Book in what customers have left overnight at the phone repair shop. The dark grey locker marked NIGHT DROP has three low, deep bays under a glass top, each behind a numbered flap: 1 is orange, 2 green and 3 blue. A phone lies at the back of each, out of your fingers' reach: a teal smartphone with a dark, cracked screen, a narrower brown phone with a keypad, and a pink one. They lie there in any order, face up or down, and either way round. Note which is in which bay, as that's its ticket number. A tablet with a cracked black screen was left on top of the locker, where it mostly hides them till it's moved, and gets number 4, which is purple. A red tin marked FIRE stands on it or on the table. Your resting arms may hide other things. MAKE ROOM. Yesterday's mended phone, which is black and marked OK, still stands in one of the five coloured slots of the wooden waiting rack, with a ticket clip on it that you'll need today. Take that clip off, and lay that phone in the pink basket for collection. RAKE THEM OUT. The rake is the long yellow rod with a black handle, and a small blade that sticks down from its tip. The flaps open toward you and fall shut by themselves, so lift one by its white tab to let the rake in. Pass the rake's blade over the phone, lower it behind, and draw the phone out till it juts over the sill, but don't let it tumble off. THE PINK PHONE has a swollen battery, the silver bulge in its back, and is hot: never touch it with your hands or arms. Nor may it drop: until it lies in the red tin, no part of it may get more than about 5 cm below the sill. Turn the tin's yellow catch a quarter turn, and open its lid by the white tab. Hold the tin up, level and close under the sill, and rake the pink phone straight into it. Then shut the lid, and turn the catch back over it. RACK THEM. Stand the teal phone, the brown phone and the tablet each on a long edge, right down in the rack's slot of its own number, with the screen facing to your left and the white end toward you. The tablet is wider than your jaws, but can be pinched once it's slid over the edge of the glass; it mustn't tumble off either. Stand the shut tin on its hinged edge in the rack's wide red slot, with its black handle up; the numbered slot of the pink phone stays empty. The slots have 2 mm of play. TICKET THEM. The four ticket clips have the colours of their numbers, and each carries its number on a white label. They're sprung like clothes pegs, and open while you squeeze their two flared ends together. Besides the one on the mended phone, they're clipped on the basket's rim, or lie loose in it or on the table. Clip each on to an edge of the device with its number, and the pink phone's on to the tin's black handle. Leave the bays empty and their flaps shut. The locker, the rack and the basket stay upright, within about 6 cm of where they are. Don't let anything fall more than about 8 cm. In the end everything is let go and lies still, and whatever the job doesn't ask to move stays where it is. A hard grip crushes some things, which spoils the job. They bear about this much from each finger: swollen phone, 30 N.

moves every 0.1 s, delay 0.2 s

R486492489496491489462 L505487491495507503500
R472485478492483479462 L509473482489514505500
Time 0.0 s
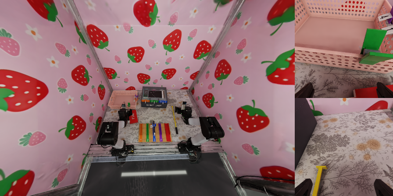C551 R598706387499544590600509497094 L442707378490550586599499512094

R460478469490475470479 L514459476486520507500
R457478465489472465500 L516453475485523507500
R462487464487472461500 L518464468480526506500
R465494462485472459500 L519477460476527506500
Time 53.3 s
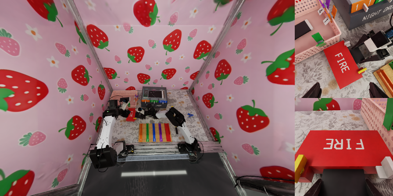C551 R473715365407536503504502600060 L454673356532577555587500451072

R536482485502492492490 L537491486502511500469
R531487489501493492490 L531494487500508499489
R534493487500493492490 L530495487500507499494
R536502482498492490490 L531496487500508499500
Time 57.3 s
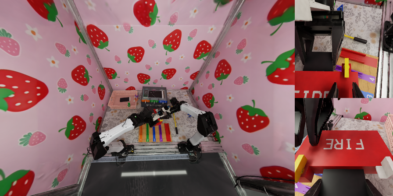C551 R533680344410534472471502596060 L527669329571567521528500404023

L503497500
hold
hold
hold
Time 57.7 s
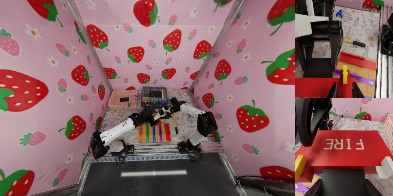C551 R533680344410534472471502596060 L529667329573565521527500404023

L508508501500501499500
L516515503500502497500
L520519504499502499500
L518523503498502502500
L511519502498501503500
L506512501
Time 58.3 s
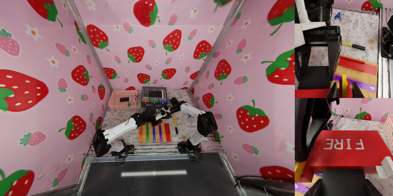C551 R533680344410534472471502596060 L535671330574565519525499403023

L502503501
hold
L499502501500500501478
L499502501500500501478
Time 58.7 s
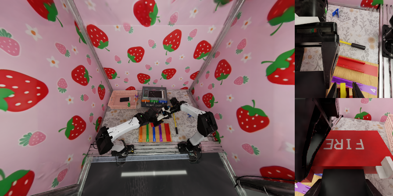C551 R533680344410534472471502596060 L536673330573566518524499403023

L499503499499501501491
L499503499499501501492
L499502499499501501492
R503500502501507500490 L499502500499494501492
R506500502501514500490 L499502500499487501492
R509499502501519500490 L499502502499481501492
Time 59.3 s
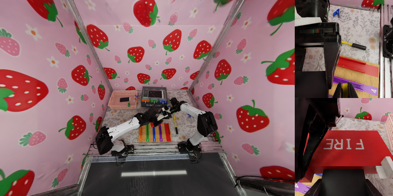C551 R533680344410534473472502596060 L536673331573566518525499403010

R508497507502522500490 L496501507501475500495
R506496513502523500490 L492500512501471500495
R504496514503523500490 L490500514502470500495
R505495514503524500490 L490500515502469500495
